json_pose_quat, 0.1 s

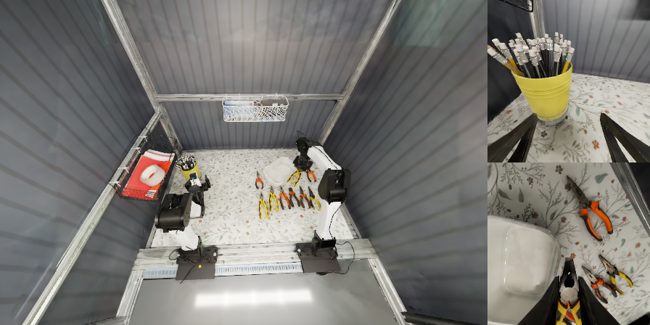R 444 -322 121, 14 -18 -97, -65 -76 5, 24. L 401 344 117, 96 21 -16, 22 -97 4, 89. Camera -119 76 884, 64 -2 -77, -4 -100 0
{"right": {"position": [0.444, -0.322, 0.121], "rotation": [0.064, 0.933, -0.340, 0.097], "gripper": 0.024}, "left": {"position": [0.401, 0.344, 0.117], "rotation": [0.059, -0.754, -0.097, -0.647], "gripper": 0.089}}

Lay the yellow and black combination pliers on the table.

{"right": {"position": [0.431, -0.347, 0.127], "rotation": [0.048, 0.951, -0.282, 0.114], "gripper": 0.000}}
